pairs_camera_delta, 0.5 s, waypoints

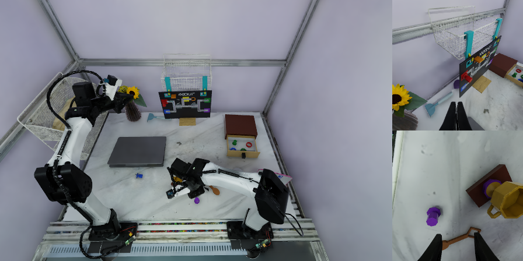R -21 272 789, -9 53 84, -41 -79 45, 38. L -302 -154 778, 67 -37 65, 72 55 -42, 0. Camera 881, 1 -63 -78

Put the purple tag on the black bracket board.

R: position x=+25 y=+33 z=-3 rotation rx=-5.9 ry=+2.4 rz=-5.6 grip=+1 | L: position x=+0 y=+0 z=+0 rotation rx=-0.1 ry=+0.1 rz=+0.0
